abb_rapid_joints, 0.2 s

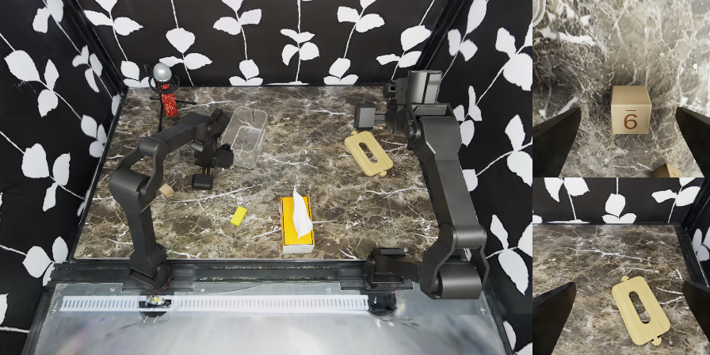R joints 0 70 75 -43 1 -1, 360 -308 288, 78 -2 -63, 0 -100 2, 86. L joints -22 113 80 -61 -9 67, 327 201 32, -1 18 -98, -100 -1 1, 77. Camera -152 -13 859, 49 1 -87, 0 -100 -1
T_ROB_R: MoveAbsJ [0.1,70.5,74.7,-43.0,1.1,-0.9], vmax, fine, tool0;
T_ROB_R: g_MoveTo 86.0;
T_ROB_L: MoveAbsJ [-22.2,113.0,79.8,-61.2,-9.2,67.0], vmax, fine, tool0;
T_ROB_L: g_MoveTo 77.1;

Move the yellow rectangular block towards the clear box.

T_ROB_L: MoveAbsJ [-22.6,112.5,82.0,-63.9,-9.2,66.7], vmax, fine, tool0;
T_ROB_L: g_MoveTo 86.0;
